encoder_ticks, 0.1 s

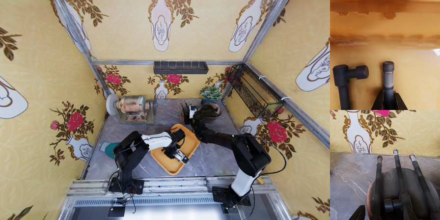R joints 32 110 59 33 14 7, 476 -63 145, 91 27 -30, 27 -96 -5, 45. L joints -48 107 65 -43 14 77, 191 26 18, -15 -21 -97, -81 58 0, 10. Camera -45 74 796, 64 5 -77, 8 -100 0
2408,3296,2715,2420,2203,2131,45,1502,3267,2788,1554,2213,2930,10

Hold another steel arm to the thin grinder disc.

2407,3294,2708,2408,2203,2131,44,1502,3264,2791,1549,2214,2927,0
